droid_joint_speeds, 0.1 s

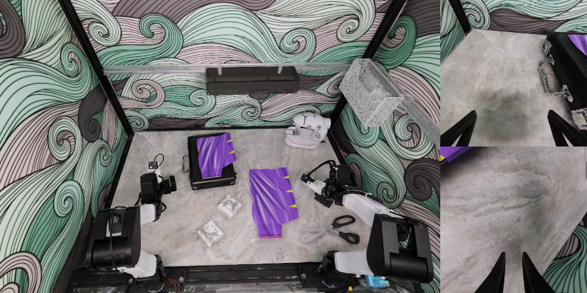R joints -10 80 37 -18 2 -62, 306 -366 48, 48 -12 -87, 66 -60 45, 22. L joints 5 88 25 32 0 -2, 383 332 72, 86 6 -51, 9 -100 4, 94. Camera -116 75 884, 64 -1 -77, -2 -100 -1

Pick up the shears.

[-0.15, 0.07, 0.25, -0.57, 0.07, -0.62, 0.77, 0.00, 0.00, 0.00, 0.00, 0.00, 0.00, 0.00]
